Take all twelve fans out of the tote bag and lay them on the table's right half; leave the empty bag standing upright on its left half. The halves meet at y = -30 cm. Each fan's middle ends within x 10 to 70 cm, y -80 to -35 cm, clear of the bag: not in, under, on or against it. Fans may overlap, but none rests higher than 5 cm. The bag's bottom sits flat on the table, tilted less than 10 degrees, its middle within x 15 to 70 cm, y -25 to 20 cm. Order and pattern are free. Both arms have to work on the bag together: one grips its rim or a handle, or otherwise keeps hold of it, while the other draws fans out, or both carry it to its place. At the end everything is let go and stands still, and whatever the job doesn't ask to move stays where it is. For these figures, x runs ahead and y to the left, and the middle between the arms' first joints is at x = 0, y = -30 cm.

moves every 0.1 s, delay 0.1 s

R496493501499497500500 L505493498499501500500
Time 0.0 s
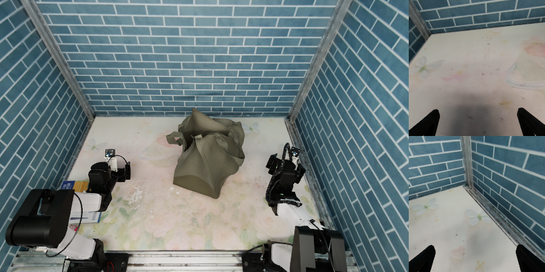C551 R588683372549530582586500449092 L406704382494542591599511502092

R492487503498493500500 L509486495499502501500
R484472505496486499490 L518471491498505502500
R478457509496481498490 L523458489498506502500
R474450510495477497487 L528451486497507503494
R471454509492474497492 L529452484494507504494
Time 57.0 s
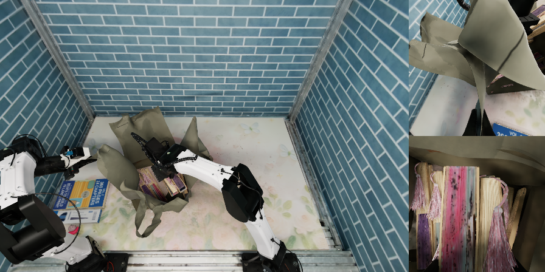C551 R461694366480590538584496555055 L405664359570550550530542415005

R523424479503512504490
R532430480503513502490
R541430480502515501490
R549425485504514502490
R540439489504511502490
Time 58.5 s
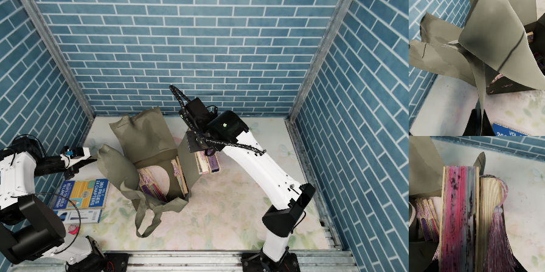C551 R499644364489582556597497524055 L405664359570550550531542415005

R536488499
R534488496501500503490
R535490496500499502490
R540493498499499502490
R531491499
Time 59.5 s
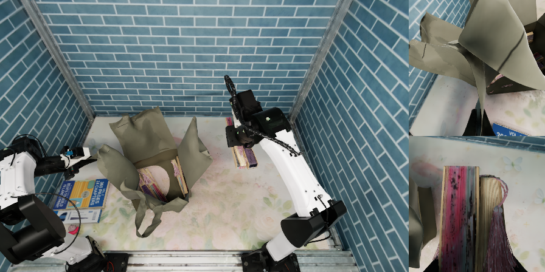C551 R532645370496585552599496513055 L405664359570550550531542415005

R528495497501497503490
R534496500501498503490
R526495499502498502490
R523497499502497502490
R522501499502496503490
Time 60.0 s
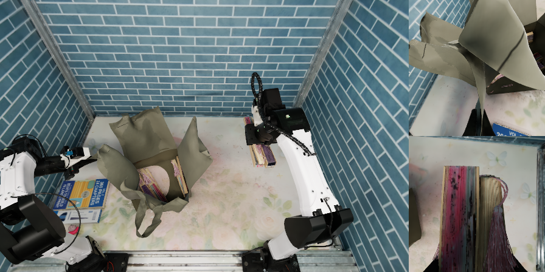C551 R547647371499587550599496509055 L405664359570550550531542415005

R530505500502498503490
R523501500503498502490
R518504501504497502490
R516507502504496503490
R522514503504497503490
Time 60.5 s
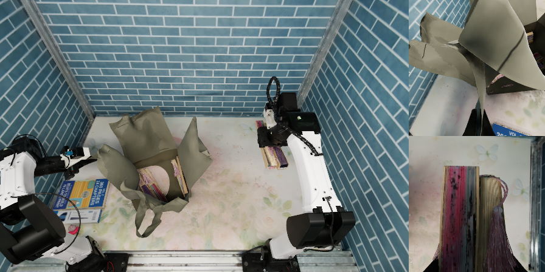C551 R559653372500588547600496507055 L405664359570550550531542415005

R518507503504498502490
R512509504505497502490
R510512505506496502490
R513522504505497503490
R511513503505498503490
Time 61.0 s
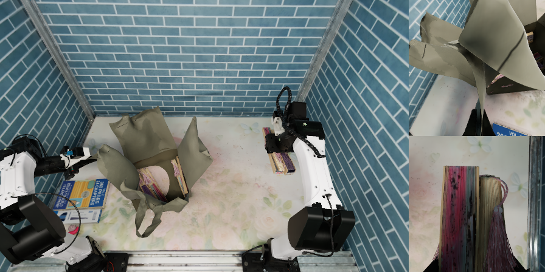C551 R569664373500589545600497506055 L405664359570550550531542415005

R508513505506498502490
R505514507508497502490
R506524506506497502490
R505515505506498502490
R504514508507498502490
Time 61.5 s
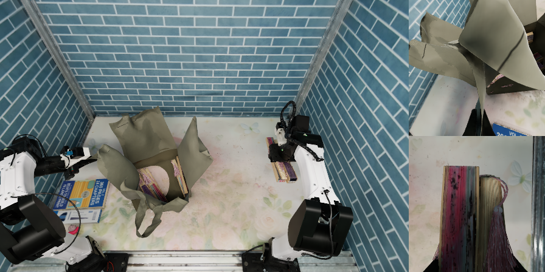C551 R575678372500590543600498504055 L405664359571550550531542415005

R504518509507498502490
R505527507506498502490
R503519506505498502490
R503519509506498502490
R504522512506498502490
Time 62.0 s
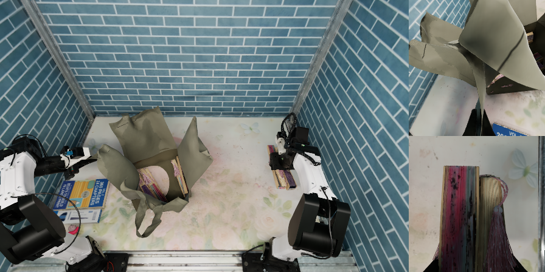C551 R579690372501590544600497503055 L405664359571550550531542415005

R506533510504498502490
R504526508503498502490
R503525509504498502490
R503522510506498502490
R503524510505498502490
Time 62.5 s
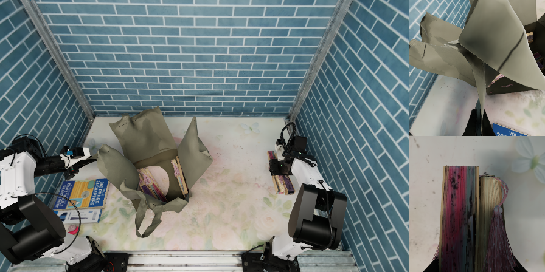C551 R582702372502590544600497503055 L405664359571550550531542415005

R502519508504498503490
R499514508504498503490
R497510508505498502490
R496511507504498502490
R495511505503498503490
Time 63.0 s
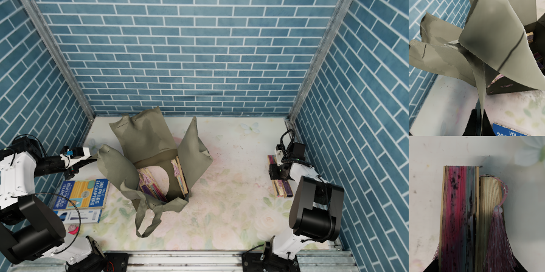C551 R584712373502589545600497502055 L405664359571550550531542415005

R495508505503498503490
R495506505503498503490
R495506504503498503490
R495507504502498503490
R494507503502498503490
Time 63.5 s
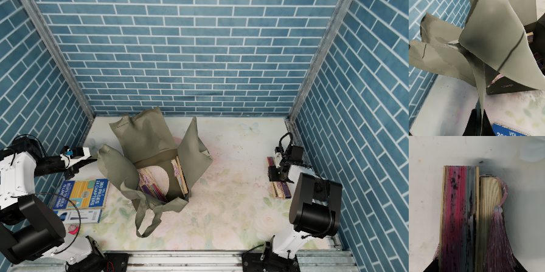C551 R584716374502589546600496502055 L405664359571550550531542415005

R494504503502498503490
R494501502502498503490
R494499502502498503490
R494499502501498503490
R494499501501498503490
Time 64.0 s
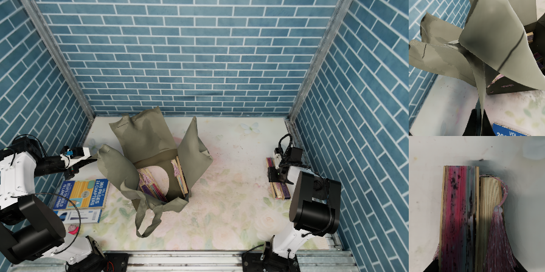C551 R584718374502588547600496502055 L405664359571550550531542415005

R495499501501498503490
R496499501501498502490
R497499500
hold
hold
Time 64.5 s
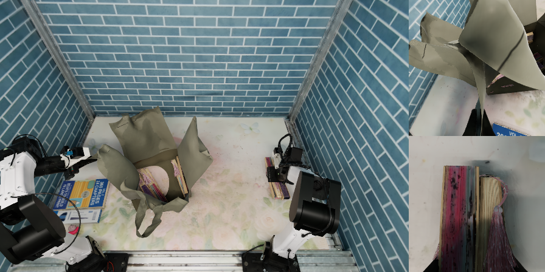C551 R583718375499588548600499504055 L405664359571550550531542415005

hold
hold
hold
R501499500500500500517
R501499500500500500517
R501499501500500500515
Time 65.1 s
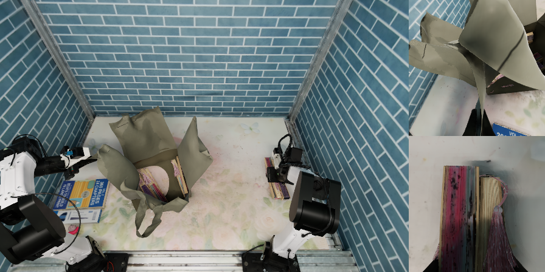C551 R583718374499588548600499504062 L405664359571550550531542415005

hold
hold
hold
R500489499
R500479498
R499457497
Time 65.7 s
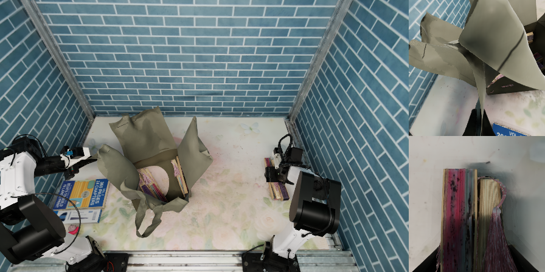C551 R583718375499588548600499504070 L405664359571550550531542415005

R498439496
R488432490500499500494
R477435482498498501494
R462448472496497502485
R452456469495497503488
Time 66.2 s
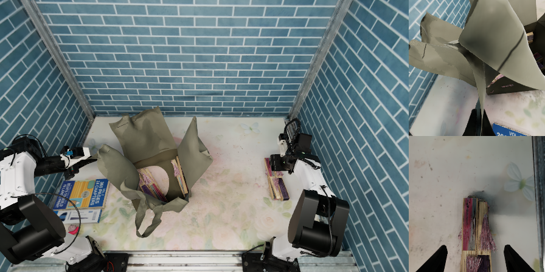C551 R581692376500584554600496506062 L405664359571550550531542415005

R449460467496498503483
R451459469497499502488
R453458471498500501483
R454457472498501501488
R456458472498502500483
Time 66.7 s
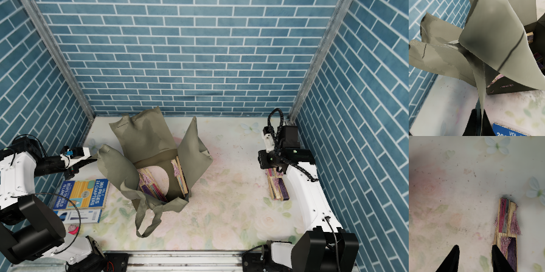C551 R558672367491582556598498518034 L405664359571550550531542415005

R458458472498503500488
R458460473499503499484
R458462475499503499490
R462472479498504499491
R468482485497506498500
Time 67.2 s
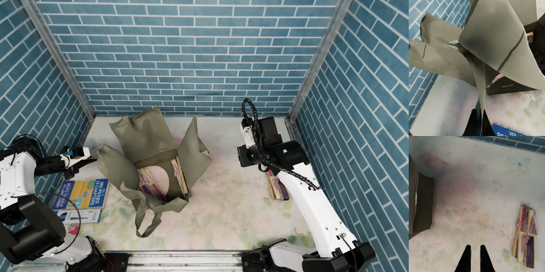C551 R534652359484579559596500527009 L405664359571550550531542415005

R472491490496507497500
R484497494497507496500
R482496496499506497500
R477495496499505497500
R467492497500503497500
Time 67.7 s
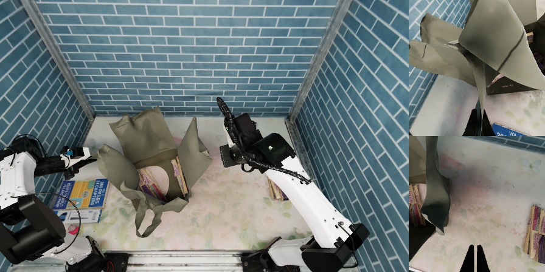C551 R521647355483581556596500528004 L405664359571550550531542415005

R475495499500504498500
R477499500500505497496
R475500500500504497500
R466499500500503497500
R474501501500503497500
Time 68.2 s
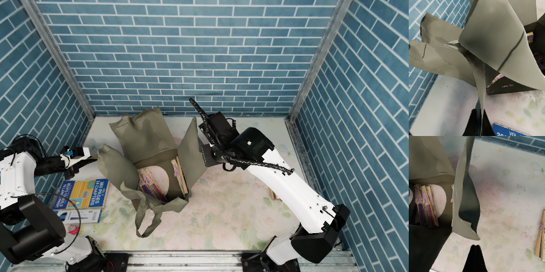C551 R506645354482581555595500532000 L405664359571550550531542415005

R475502501500503497500
R473502501500503497500
R464501501500502497500
R473503501500502497500
R476511502500503496500
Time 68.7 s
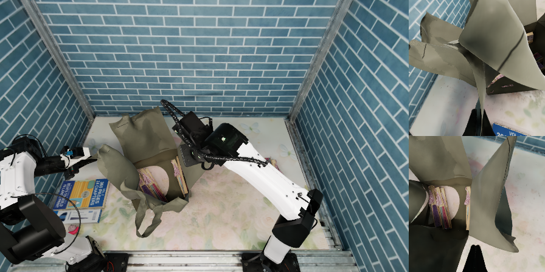C551 R490645354479582554594501535000 L405664359571550550531542415005

R477517503500504496500
R470518504500504497500
R468527505500504497500
R470532508500504498500
R473534509500505499500
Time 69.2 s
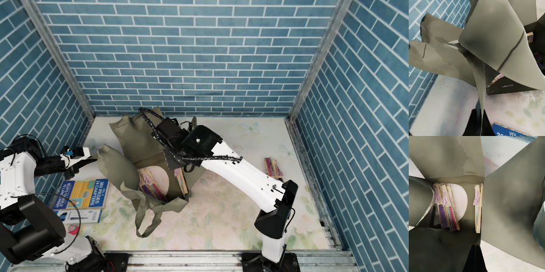C551 R479652354481584551593499536000 L405664359571550550531542415005

R473538509499505501500
R471542507497505503500
R471544505495505505500
R475533504496504506500
R476530502495503508500
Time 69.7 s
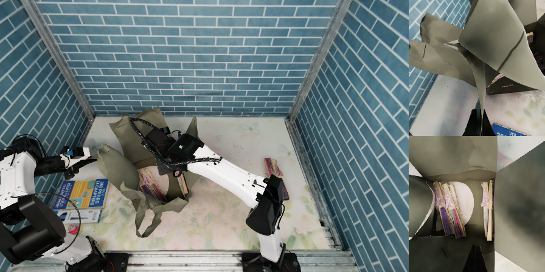C551 R470666356481586547594502533000 L405664359571550550531542415005

R478527501495503509500
R480527500494503509500
R482525500494503508500
R484521501495503507500
R489518502497503505500
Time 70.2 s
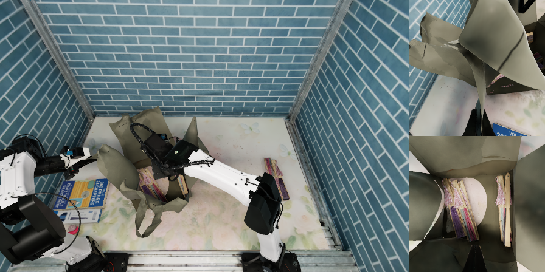C551 R464673355473587541594514532000 L405664359571550550531542415005

R491518503497503503500
R493518503497503502500
R493517503497503502500
R494519503497503502500
R494521502497503501500
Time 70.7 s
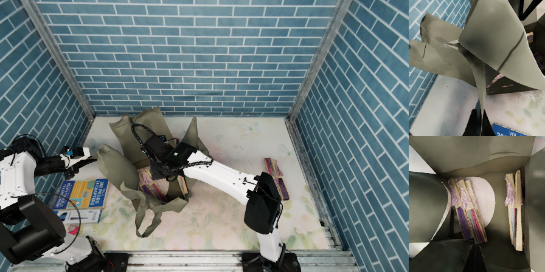C551 R461676355467586538593521531000 L405664359571550550531542415005

R495520502497503501500
R497516503498503500500
R498514503499503499500
R499512503499503499500
R500512503499503498500
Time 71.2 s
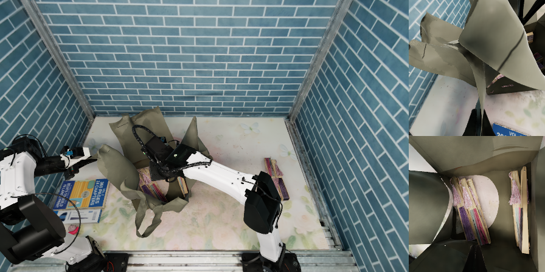C551 R460678355465586537592524530000 L405664359571550550531542415005

R500513503499503498500
R501512502499502498500
R502508502
R502502502
R501498502
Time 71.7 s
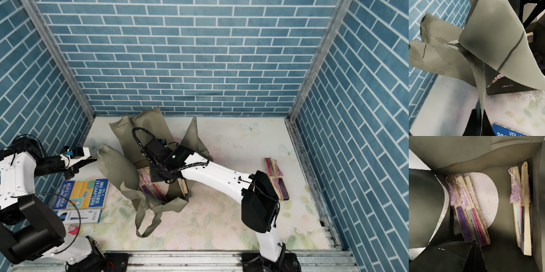C551 R460682355467587536593523528000 L405664359571550550531542415005

R500498502
R500498501
hold
hold
hold
R496503499498500502500
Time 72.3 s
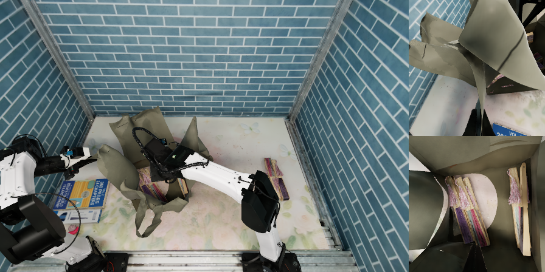C551 R460682355468587536593523528000 L405664359571550550531542415005

R492507498495500504500
R485516495489500508500
R479524492483499511500
R474529489479499513500
R472532485476498514500
R470532483475498516500
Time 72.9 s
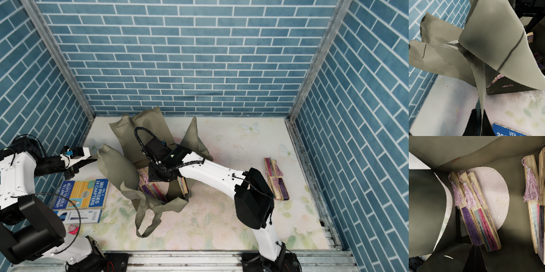C551 R455688355460588526591535522000 L405664359571550550531542415005

R469530482475498517500
R467531483478498515500
R465531485480498514500
R469527486484497512500
R469526488488497509500
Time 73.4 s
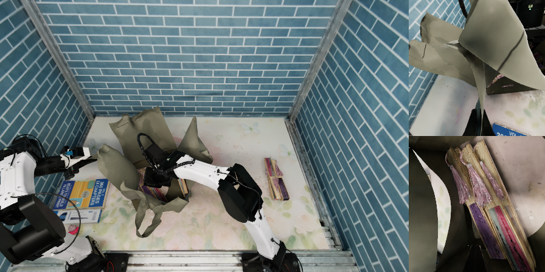C551 R445703353448585505585551509000 L405664359571550550531542415005

R468525490492497507500
R470520492495498506500
R470518492497498505500
R470514491498497505500
R477516492498497503500
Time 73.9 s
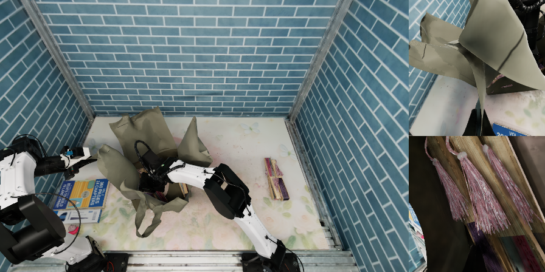C551 R436714352443582499582557505000 L405664359571550550531542415005

R486518493498498501500
R502512499
R513506506
R521507511
R529507515
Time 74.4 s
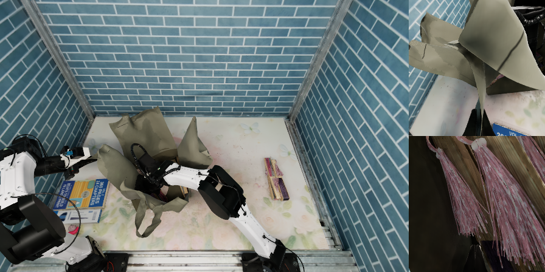C551 R432717351441581497581559506000 L405664359571550550531542415005

R534506516498499497500
R536506515498499496500
R528507508498498495500
R521507499498498495500
R512500490498498495500
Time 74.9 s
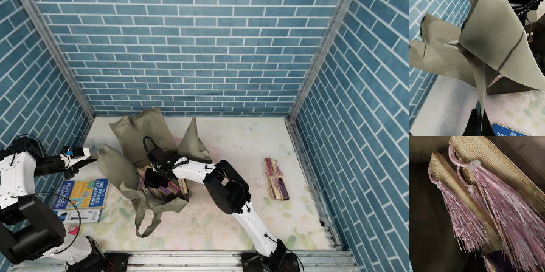C551 R439717360438578498578562505000 L405664359571550550531542415005

R506494484498498494500
R507486483500498491500
R509478483501500487500
R510470483504500485514
R510462485506499485506
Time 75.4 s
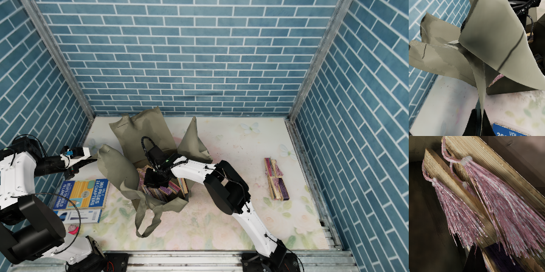C551 R441716358445583499583555505001 L405664359571550550531542415005

R512464490510496488511
R516469494513493489506
R519474497517489490521
R518475499519487490515
R517474498521485491522
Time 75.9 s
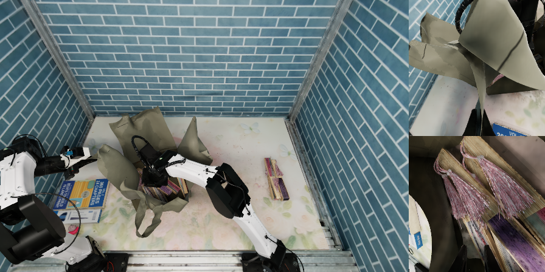C551 R443709358458590509590541514024 L405664359571550550531542415005

R517475497522484490514
R517477498522484490521
R515477500522483491515
R514476502523484491522
R513474503523484492515
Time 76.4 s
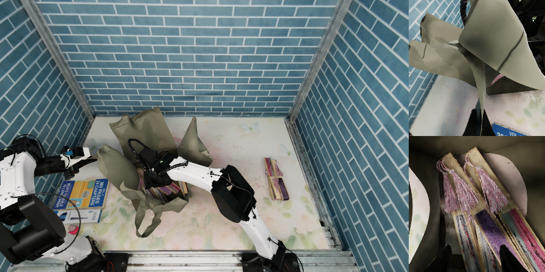C551 R450706358467592524590523537058 L405664359571550550531542415005

R510473504523484493520
R509472504523484493513
R506474503519487495512
R504476502516489496506
R501479501511492499500
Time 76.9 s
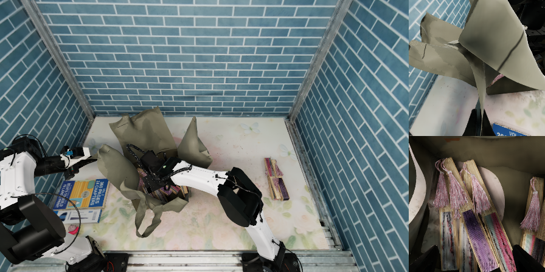C551 R454702359473588539584502554085 L405664359571550550531542415005

R500481499508494500500
R499483498505496501500
R499483497504497502500
R498483496503497502500
R498484495503497503500
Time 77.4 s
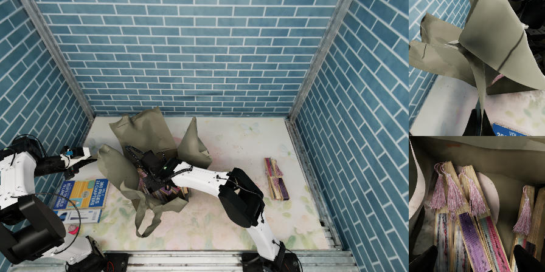C551 R455701361473586543582497557087 L405664359571550550531542415005

R498485496502497502500
R499490497
R499497499
hold
R499502500
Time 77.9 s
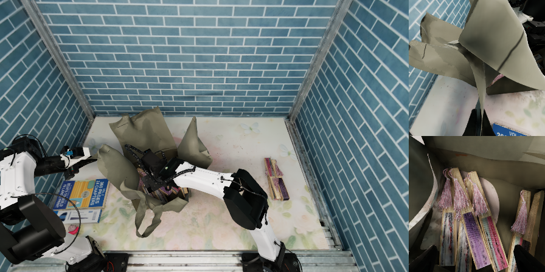C551 R454697360470584545581497559087 L405664359571550550531542415005

R500502500
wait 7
R498503498496502502494
R496504496493503504494
R494507494488506507483
R492511491483508509487
R490515489479510510479
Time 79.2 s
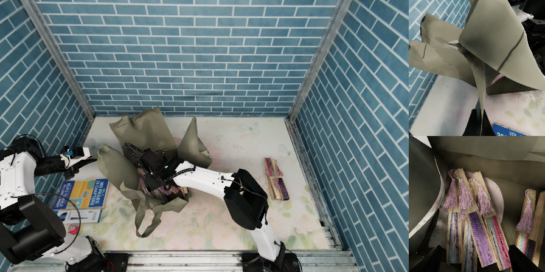C551 R453696358467585541581504558072 L405664359571550550531542415005

R491518488476511510485
R491519488474512511478
R491518487474512511486
R490517486474512512479
R489516486474512512485
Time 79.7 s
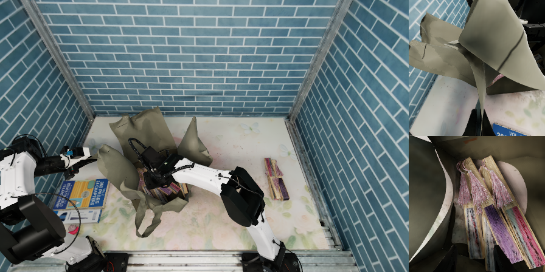C551 R449699355459588523585528544038 L405664359571550550531542415005

R488515486473512513478
R487516487474512513485
R486518488475511512486
R487520488476510511493
R482531490480507508492
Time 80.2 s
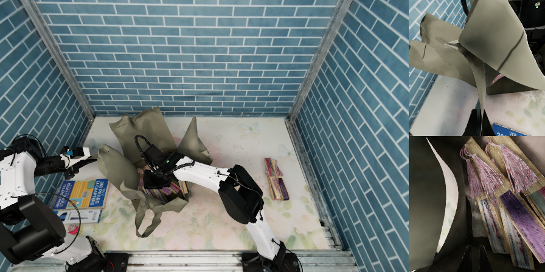C551 R445701351447585506584551521006 L405664359571550550531542415005

R479538492485505505500
R480537495489503503500
R481532497493503502500
R480520498496502503500
R479513498498501504500
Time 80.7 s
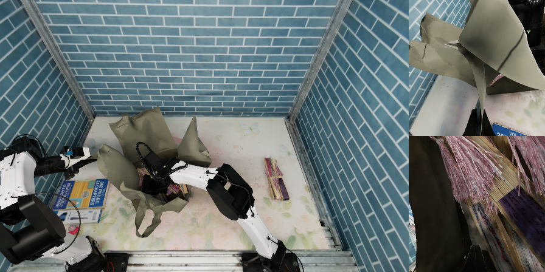C551 R440713349445584496583555508000 L405664359571550550531542415005

R481512498498500504500
R487512498498500503500
R490513499
R491513498
R490513498
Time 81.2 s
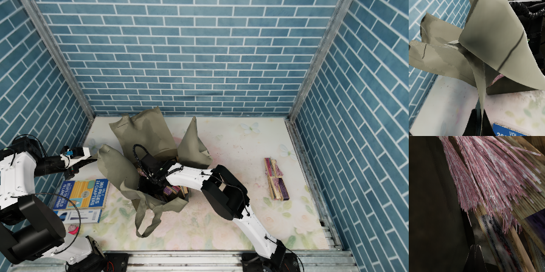C551 R436716349443582496582557508000 L405664359571550550531542415005

R490514497
R489514497
R492512498
R493510498
R496508499
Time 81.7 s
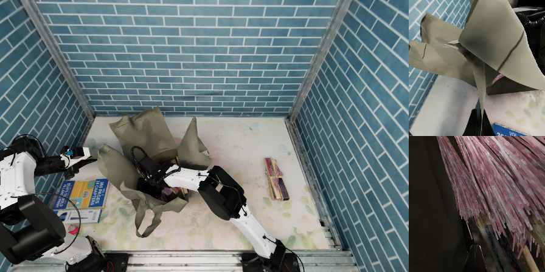C551 R433718349443582496581557508000 L405664359571550550531542415005

R496507499
R496507499
R496507498
R497507498
R498505498
R499504498
